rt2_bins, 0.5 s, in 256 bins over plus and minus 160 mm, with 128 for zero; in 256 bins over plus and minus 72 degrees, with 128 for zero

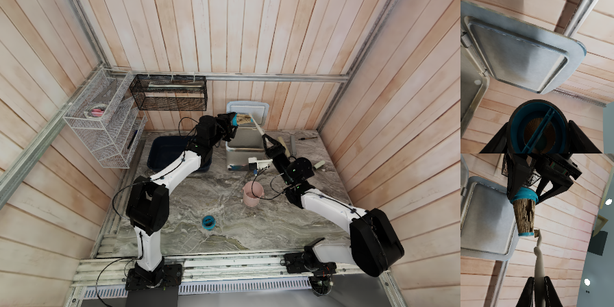R 391 -145 332, 88 40 25, -38 27 89, 9. L 515 -36 319, 74 -67 -7, 26 19 95, 56. Camera -92 52 865, 61 -8 -79, -9 -100 3

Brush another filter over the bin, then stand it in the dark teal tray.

0 105 127 113 132 141 135 255 128 127 121 167 108 126 212
